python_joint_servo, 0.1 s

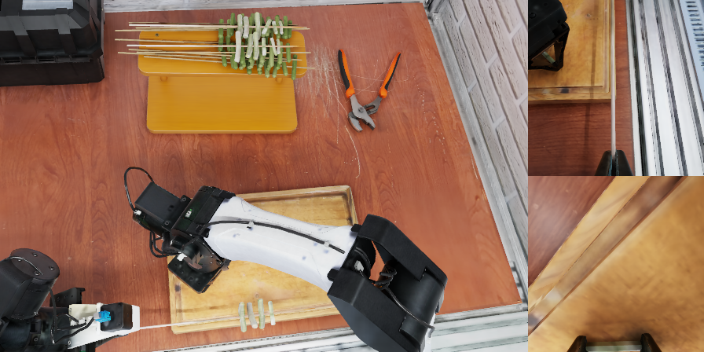R joints 58 113 79 -55 1 7, 196 -1 35, 0 0 -100, 77 -64 0, 35. L joints -37 37 24 -43 32 39, 90 123 105, 6 -70 -71, -100 -8 0, 1. Camera -4 -5 872, 40 -11 -91, -5 -99 10
right.servo_j([1.010, 1.978, 1.374, -0.965, 0.011, 0.123])
right.gripper.move(0.035)
left.servo_j([-0.645, 0.638, 0.414, -0.759, 0.550, 0.676])
left.gripper.move(0.001)

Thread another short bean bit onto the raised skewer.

right.servo_j([1.006, 1.954, 1.415, -1.035, 0.012, 0.112])
right.gripper.move(0.031)
left.gripper.move(0.000)
